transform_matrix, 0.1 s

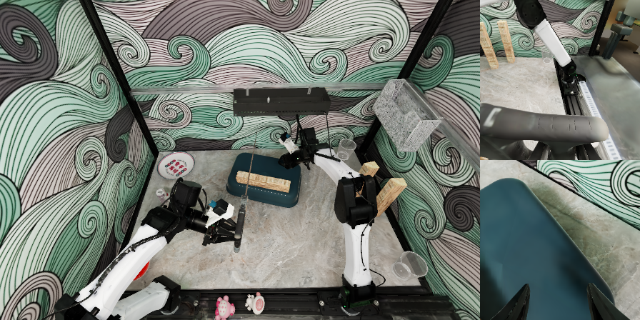R 552 -146 126, 50 44 -75, 62 -79 -5, 60. L 130 64 277, -19 -94 -29, -98 16 12, 27. Camera -141 35 897, 67 3 -74, 1 -100 -3
right matrix: 0.612 0.615 0.497 0.552 0.435 -0.787 0.438 -0.146 0.660 -0.052 -0.749 0.126; gripper: 0.060
left matrix: 0.066 -0.980 -0.187 0.130 -0.309 0.158 -0.938 0.064 0.949 0.120 -0.293 0.277; gripper: 0.027

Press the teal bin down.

right matrix: 0.679 0.387 0.624 0.594 0.279 -0.922 0.268 -0.154 0.679 -0.008 -0.734 0.128
left matrix: 0.074 -0.979 -0.189 0.131 -0.311 0.157 -0.937 0.063 0.947 0.128 -0.293 0.276; gripper: 0.000
